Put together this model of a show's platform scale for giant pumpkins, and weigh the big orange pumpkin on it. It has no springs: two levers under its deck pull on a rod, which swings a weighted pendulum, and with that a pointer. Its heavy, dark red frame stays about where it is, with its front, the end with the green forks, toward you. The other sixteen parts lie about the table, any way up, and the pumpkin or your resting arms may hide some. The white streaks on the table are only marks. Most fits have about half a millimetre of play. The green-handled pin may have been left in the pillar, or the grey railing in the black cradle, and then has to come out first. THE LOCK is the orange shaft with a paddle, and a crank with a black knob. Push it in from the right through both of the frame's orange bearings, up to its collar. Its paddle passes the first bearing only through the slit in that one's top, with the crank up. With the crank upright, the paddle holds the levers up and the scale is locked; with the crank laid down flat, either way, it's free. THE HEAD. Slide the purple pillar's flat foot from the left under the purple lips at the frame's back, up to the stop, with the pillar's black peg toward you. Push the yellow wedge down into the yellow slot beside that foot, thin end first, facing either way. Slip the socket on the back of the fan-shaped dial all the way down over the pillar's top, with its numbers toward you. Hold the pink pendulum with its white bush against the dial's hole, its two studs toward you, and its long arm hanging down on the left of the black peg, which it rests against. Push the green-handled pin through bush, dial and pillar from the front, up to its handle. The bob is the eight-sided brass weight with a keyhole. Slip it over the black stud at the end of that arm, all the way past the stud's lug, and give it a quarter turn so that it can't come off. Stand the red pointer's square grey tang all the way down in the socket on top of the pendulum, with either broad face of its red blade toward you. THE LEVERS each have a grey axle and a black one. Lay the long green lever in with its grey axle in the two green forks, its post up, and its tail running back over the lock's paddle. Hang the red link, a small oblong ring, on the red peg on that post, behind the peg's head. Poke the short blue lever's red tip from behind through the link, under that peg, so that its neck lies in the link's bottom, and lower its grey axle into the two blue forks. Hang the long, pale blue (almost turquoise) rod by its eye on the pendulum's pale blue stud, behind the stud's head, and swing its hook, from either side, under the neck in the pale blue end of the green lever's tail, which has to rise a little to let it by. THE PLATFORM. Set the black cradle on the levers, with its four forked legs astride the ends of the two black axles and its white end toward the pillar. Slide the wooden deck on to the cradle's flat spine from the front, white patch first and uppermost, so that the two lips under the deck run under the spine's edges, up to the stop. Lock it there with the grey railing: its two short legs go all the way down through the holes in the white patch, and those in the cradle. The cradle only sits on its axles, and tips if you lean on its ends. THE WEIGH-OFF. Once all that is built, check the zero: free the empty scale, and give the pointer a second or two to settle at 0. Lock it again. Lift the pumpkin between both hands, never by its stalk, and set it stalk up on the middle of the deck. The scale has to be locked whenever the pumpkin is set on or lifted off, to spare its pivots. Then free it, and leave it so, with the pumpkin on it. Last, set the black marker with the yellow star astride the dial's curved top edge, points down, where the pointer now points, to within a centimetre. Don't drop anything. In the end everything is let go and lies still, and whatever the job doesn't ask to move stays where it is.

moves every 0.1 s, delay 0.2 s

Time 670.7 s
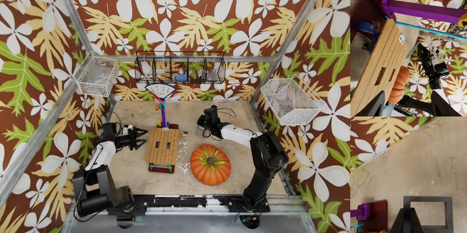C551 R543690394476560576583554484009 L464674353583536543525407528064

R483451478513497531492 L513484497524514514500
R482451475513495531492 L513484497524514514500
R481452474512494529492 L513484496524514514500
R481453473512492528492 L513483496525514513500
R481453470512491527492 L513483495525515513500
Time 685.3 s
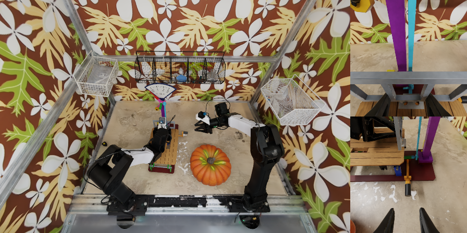C551 R533691379416554507509501600034 L485687378506534594600500493048

L504499498
L504500498
L504500499
L502500499
hold
hold
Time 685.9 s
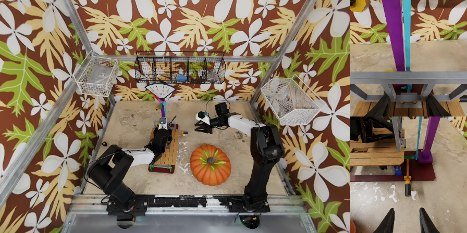C551 R533691379416554507509501600034 L486687378507534594600500492048

hold
L500501500
L500502501
L500503501
L500505501
L500505501
L500504501
L499504501
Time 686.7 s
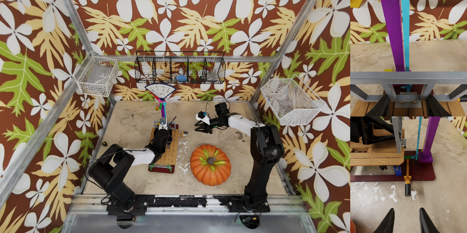C551 R533691379416554507509501600034 L486688378507534594600500492048

L497504502
L498503502
L498502502
hold
hold
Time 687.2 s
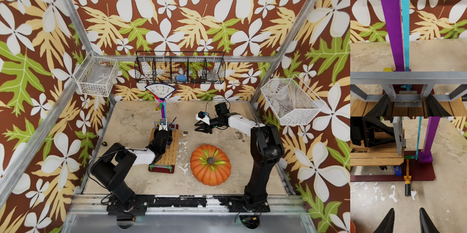C551 R533691379416554507509501600034 L486689378507534594600500492048

hold
L499502501
L499505501
L499507500
L500508500
L500505500
L500503500
hold
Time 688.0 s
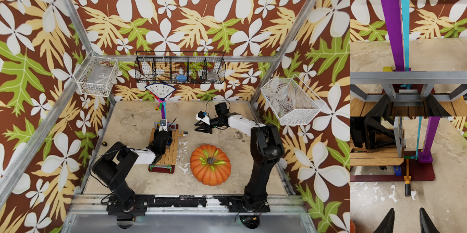C551 R533691379416554507509501600034 L486691378507534594600500492048

hold
hold
L499501500499500500515
L500501500499500500515
L500501500499500500514
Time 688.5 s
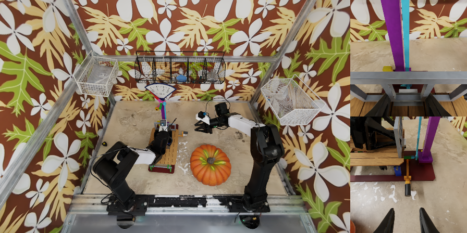C551 R533691379416554507509501600034 L486691378507533594600500492048

hold
hold
hold
hold
hold
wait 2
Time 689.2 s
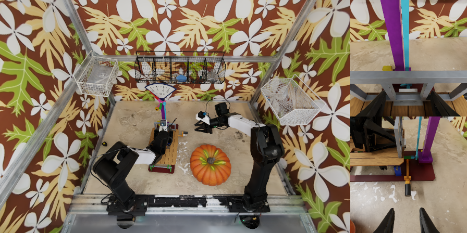C551 R533691379416554507509501600034 L486692378508534594600500492062

hold
R497505500500500495500 L501497493500500500513
R494510501499500491500 L501495485500500500513
R490517501498500484500 L500491477500500500507
R489524500497500478500 L499488471
R492525499496501477500 L503483473500500500500
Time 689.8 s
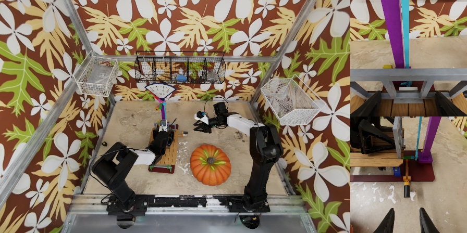C551 R530692380419558507508499600034 L486691375508535593600501491074

R497525498496502477500 L507481476500500501500
R500525498496502483500 L515481475499502503500
R500525498497503489500 L521481473498504505500
R499523498497502493500 L522479476498504505500
R501516498498502495500 L522476476499504505500
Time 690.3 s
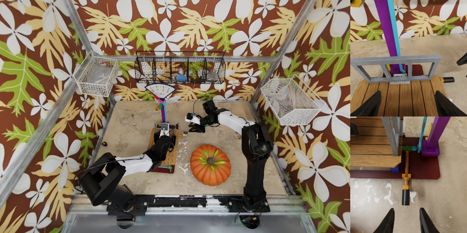C551 R524698380432573505506499600034 L492685365513537592599503485074

R502511499498502497500 L521477474499504506500
R504506500499503497500 L522479470498504507500
R504505500499502498500 L520480467498505507500
R504505499499502498500 L518480465499505507500
R504505499499502498500 L515482464499505507500
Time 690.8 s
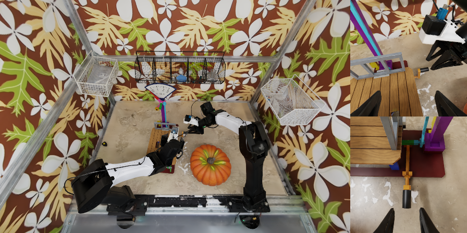C551 R524701380434575504506500600034 L504678353520540589596509474074

R504505499 L514484463499505508500
R503505498 L513485462499505508500
R502504498 L511486462500505508500
R501502498 L508488460500506508500
L506490460501506508500
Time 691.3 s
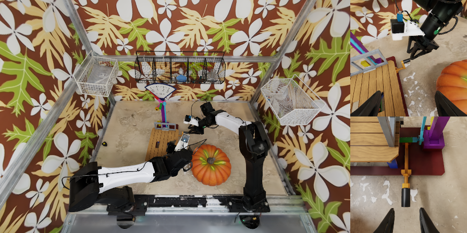C551 R524702380435576505508500600034 L513673337528546584590518461074

L505491460501506508500
L504495460501507508500
L503499460501508508500
L502503464501508508500
L501510466502509510500
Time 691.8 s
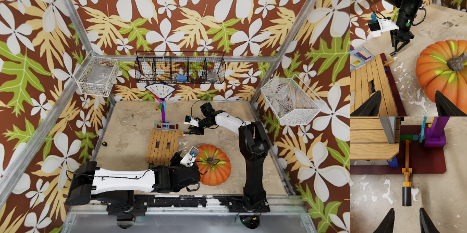C551 R525703380435576505508501600034 L518673320535551579580527447074

L501514468503510510500
L501513477503508508500
L499522482503509509500
L497532486504511512500
L498543490504514513500
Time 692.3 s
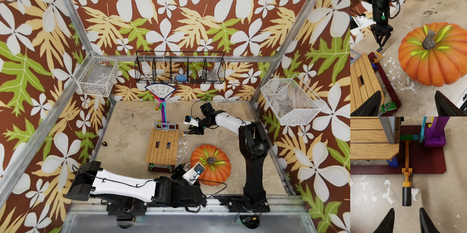C551 R525703380435576505508501600034 L520678308541555573569534436074

L501545496503516512500
L505535500502514507500
L508528505502512504500
L511522507502511502500
L510521508502510501500
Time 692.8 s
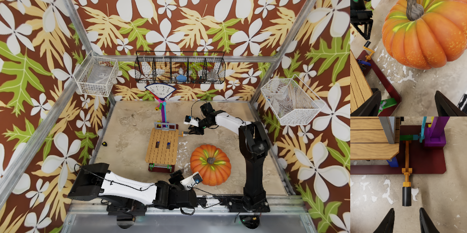C551 R525703380435576505508501600034 L517694306541561568552546427074

L509518507502509501500
L509512505502508499500
L509508504502506499500
L508506504502505499500
L506507504502504499500
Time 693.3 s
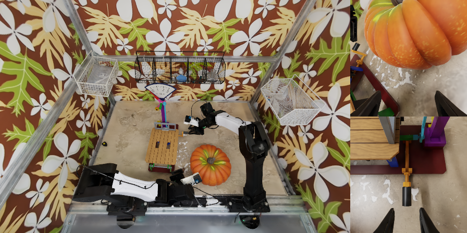C551 R525703380435576505508501600034 L517702310544563565544548424074

L504507504502504499500
L503508504502504499500
L503507505501503499500
L504505504501503499500
L504502502
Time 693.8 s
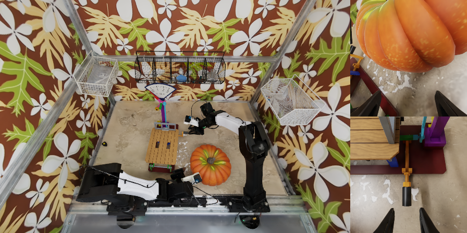C551 R525703380435576505508501600034 L518706312545563563540549423074

L503501500
L502501499
hold
hold
hold
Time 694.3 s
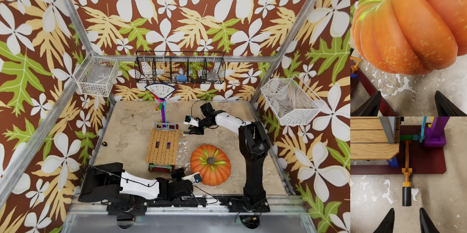C551 R525703380435576505508501600034 L519706312547562563539549422074

hold
hold
hold
hold
hold
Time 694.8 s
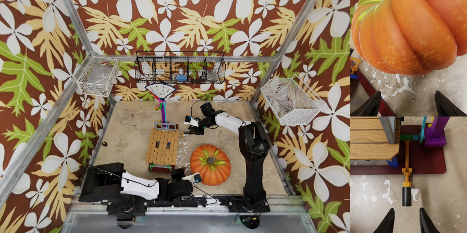C551 R525703380435576505508501600034 L519706312548562563539549422074

hold
R496504500
R493507501
R490509501
R491512501
R493515502
R496517503498502499500
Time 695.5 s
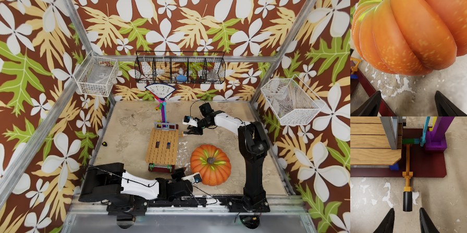C551 R522702380434575505507499600034 L519706312548562563539549422074

R497520502497502498500
R497523502497502498500
R497525501496502498500
R499523501496502497500
R501521501496502497500
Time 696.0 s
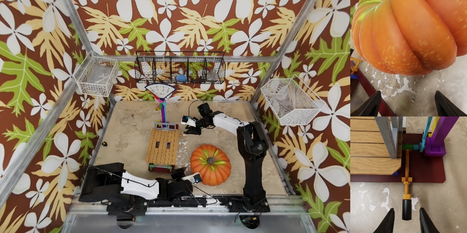C551 R519703380433574506507498600034 L519706312548562563539549422074

R502519501497502497500
R502518501497502497500
R502518501497502497500
R502518501497501497500
R502516501497501498500
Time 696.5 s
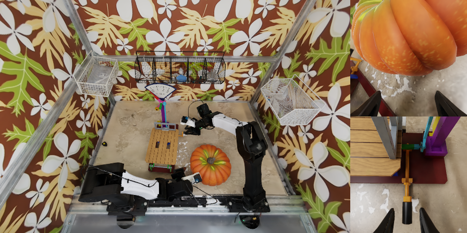C551 R519704380433574506507498600034 L519706312548562563539549422074

R502510501
R501502501
R500498502
R500498502
R500498501
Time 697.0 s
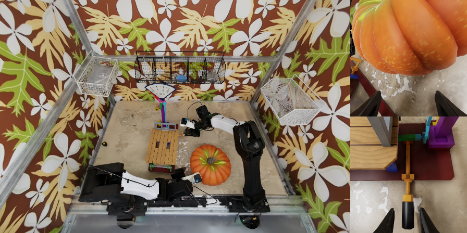C551 R519709380435576504508501600034 L519706312547562563539549422074

R500498501
R500498501
R500498501
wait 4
R500498500500500500495
R500498500500500500495
R500499500500500500495
R500499500500500500495
R500499500500500500495
R500499500500500500495
R500498500500500500495
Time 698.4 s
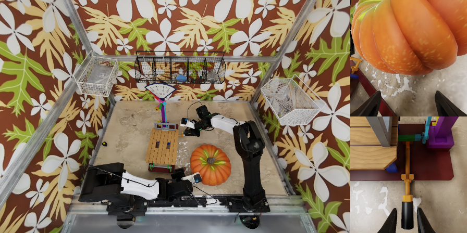C551 R519709380435576504508501600026 L519706312547562563539549422074

R500499500500500500495
R500499500500500500495
R500499500500500500495
R500498500500500500495
R500499500500500500495
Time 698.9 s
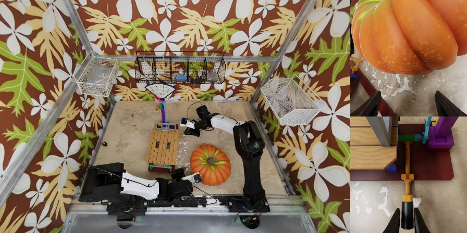C551 R519709380435576504508501600017 L519706312547562563539549422074

R500499501500500500495
R500499500500500500495
R500499500501500500495
R500499501501500500509
hold
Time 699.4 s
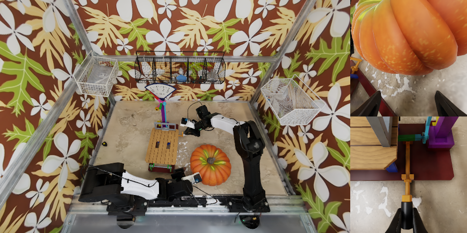C551 R519708380435576504508501600015 L519706312547562563539549422074

hold
hold
R500500506498500500500
R501500512496501500500
R501502516493500501500
R500505518492500502500
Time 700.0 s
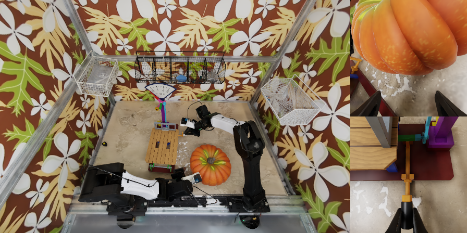C551 R519708380436577503508503600015 L519706312547562563539549422074

R500507516490499503500
R500509513489499503500
R500510511489499504500
R500511510489499504500
R499508506492499504500
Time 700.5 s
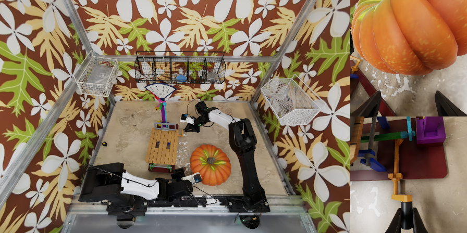C551 R520711387436577495509514599015 L519706312547562563539549422074

R499509505493499504500
R499509504494500504500
R499511504493500504500
R499510504495500504500
R499510503495499503500
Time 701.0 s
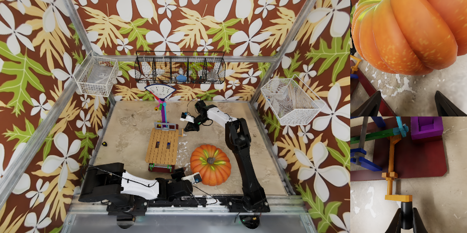C551 R520714389436576488509523597015 L519706312547562563539549422074

R499510502494499504500
R499513502493500504500
R499512502495500504500
R499509501496500503500
R499506500497500503500
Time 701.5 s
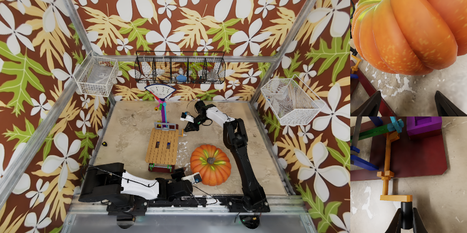C551 R520717390435575484509528595015 L519706312547562563539549422074

R499505500498500503500
R499506501498500503500
R499506500498500503500
R499506501498500503500
R499504500
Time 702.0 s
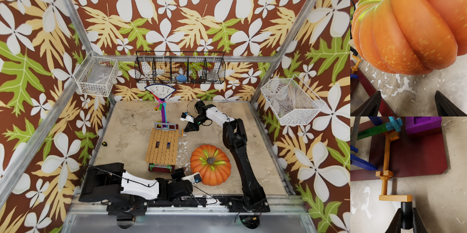C551 R520717390435574483509530595015 L519706312547562563539549422074

R498502500
hold
hold
hold
hold
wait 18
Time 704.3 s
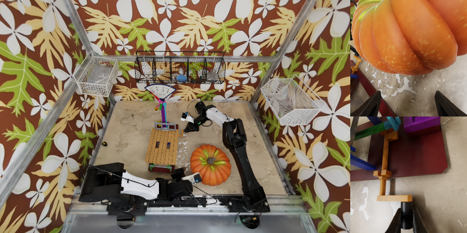C551 R520718390433572482509531595015 L519706312547562563539549422074

hold
R499496499503499500500
R498492498505499500500
R498488497508499499500
R499481496510500499500
R499477493511500498500
R498473492512500497500
R498473490511500496500
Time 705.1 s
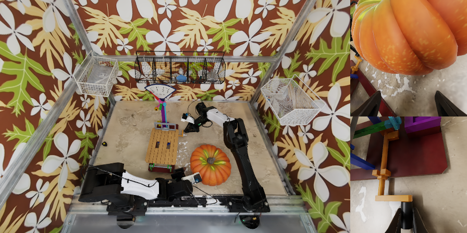C551 R520718390431572487508525597015 L519706312547562563539549422074

R498477487510500495500
R498482485510501495500
R498485484509501495500
R498488486507501495500
R498491486506501495500
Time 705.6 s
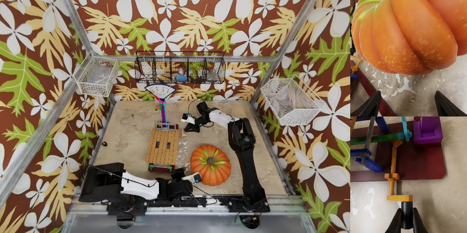C551 R520712387432573496508512599015 L519706312547562563539549422074

R498493486505501496500
R498492484505501496500
R498493486503500495500
R498495485503500495500
R498496484504501495500
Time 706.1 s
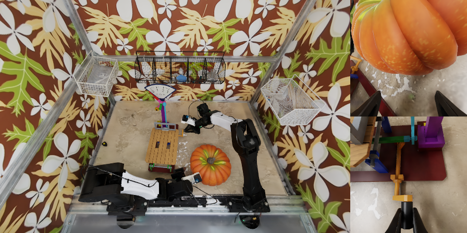C551 R520710385432573502508505600015 L519706312547562563539549422074

R498495482504501495500
R498496483502501495500
R499498487501501496500
R499499489500501496500
R499498489500500496500
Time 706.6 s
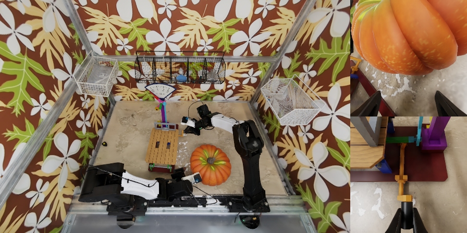C551 R519709383433574506508500600015 L519706312547562563539549422074

R499498489499500496500
R499498489499500496500
R499498490499500496500
R499499492498500497500
R500500495
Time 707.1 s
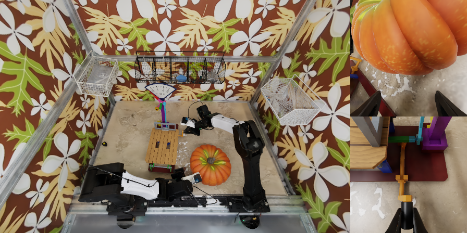C551 R519708382434575506508499600015 L519706312547562563539549422074

R500500497
hold
hold
hold
hold
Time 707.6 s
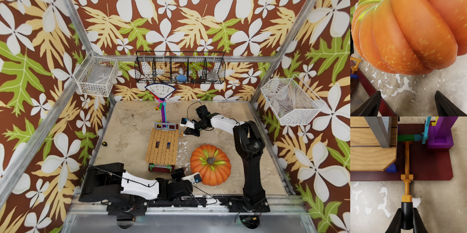C551 R519708380436576505508501600015 L519706312547562563539549422074

R500500501501500501520
R500500501501500501520
R501500502501501501512
R505498506
R505498507
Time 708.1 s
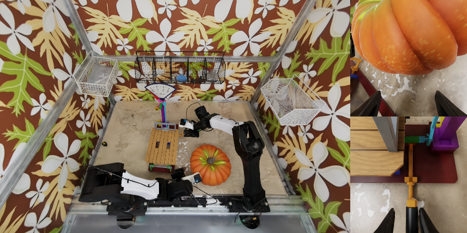C551 R518709378436576504507501600034 L519706312547562563539549422074

R504498505
R504498504
R503498503
R502498501
hold
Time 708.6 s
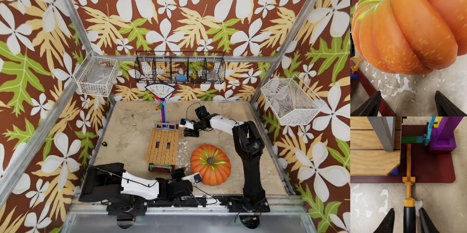C551 R518709380435576505508500600034 L519706312547562563539549422074

hold
hold
hold
hold
hold
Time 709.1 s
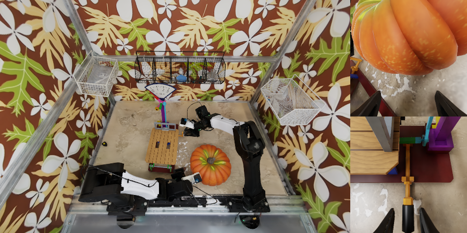C551 R518708380435576506508500600034 L519706312547562563539549422074

R507495500499500499540 L502505503
R514489502500500499540 L504511507
R519483501500501499522 L504510506
R521477501 L504504503
R519478496499500500500 L506498500500501496500
R517482492497500500500 L506496499500501496500
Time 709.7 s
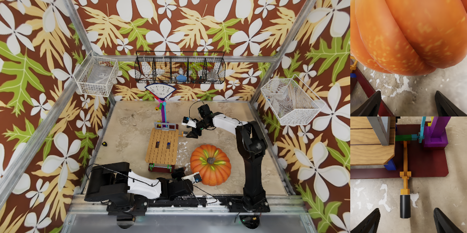C551 R523704381435576507511500599074 L519710314545563564538551423074

R516487488491504501500 L505497499500501497500
R517490485487508501500 L504499499
R519492482482512502500 L503499499
R521492480480515502500
R523493480478517503500
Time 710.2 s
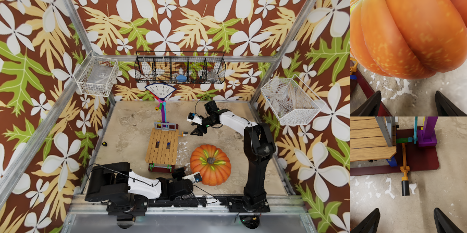C551 R530697379434575507518507598074 L520709314547561564539550423074

R524493480477518503500
R524494481477519503500
R524496481477519503500
R525497480477518503500
R525498480477518504500
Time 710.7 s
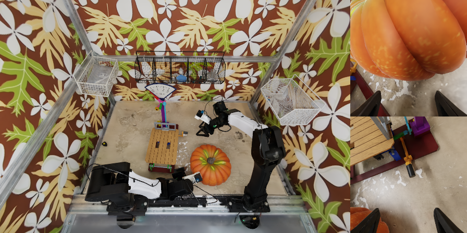C551 R539693374432573505537528589074 L520709314547561563539550423074

R526500481476518504500
R526501481476518504500
R526501481476518504500
R526502480477518504500
R525502480477518504500
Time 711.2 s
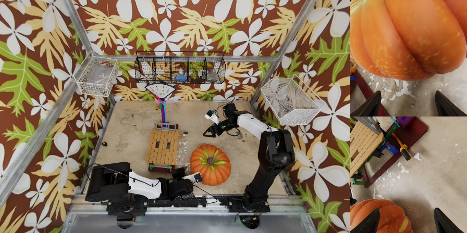C551 R552692368430571504556552565074 L520709314547561563539550423074

R525503481477517504500
R524504481477517504500
R524506480477517504500
R523506479477517504500
R522506480477517504500
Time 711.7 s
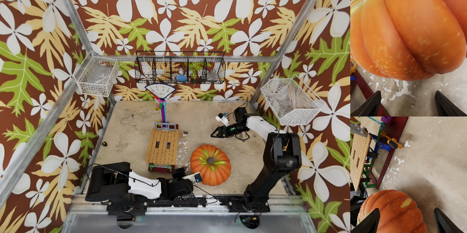C551 R562693363428569505565566538074 L520709314547561563539550423074

R521506481477517505500
R520507480477517505500
R519508479477517505500
R518508479477517505500
R515508480477517505500
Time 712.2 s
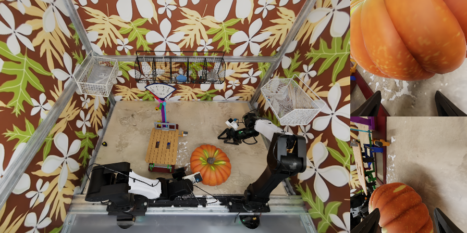C551 R573696357425566506566575501074 L520709314547561563539550423074

R514508480477517505500
R512508480477517505500
R511508480478517505500
R509508480478517505500
R507508479478517505500
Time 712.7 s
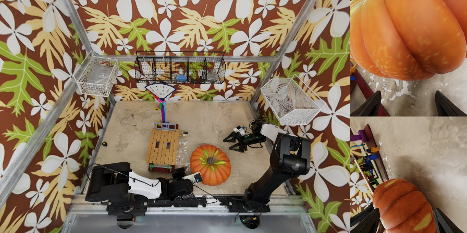C551 R580699351424564508559574468074 L520709314547561563539550423074

R505508480478517505500
R504509481478516505500
R502509483480516504500
R501509484481515504500
R500508484482514503500
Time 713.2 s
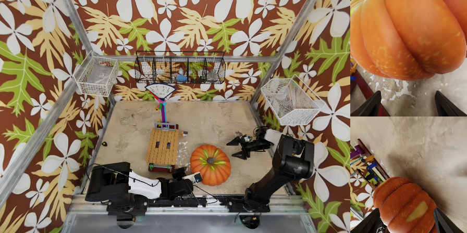C551 R583702344422562510545566440074 L520709314547561563539550423074

R499508486483514503500
R498508487485512503500
R497508489487511503500
R498506493490507502500
R497506495493504502500
